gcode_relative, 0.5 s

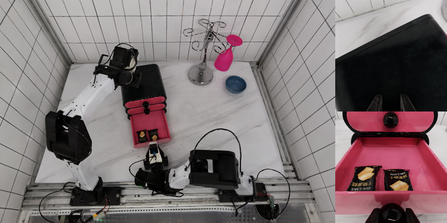R 197 69 38, 96 15 -25, 16 -99 1, 30. L 469 148 201, 60 -20 -78, -31 -95 0, 23. Camera -109 22 884, 50 -2 -86, -3 -100 1

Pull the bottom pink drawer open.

T1 G91 G1 X0.1 Y-0.1 Z0.0 A0.0 B0.0 C0.0 S25.0
T2 G91 G1 X0.0 Y0.7 Z0.0 A0.3 B0.0 C0.3 S21.7
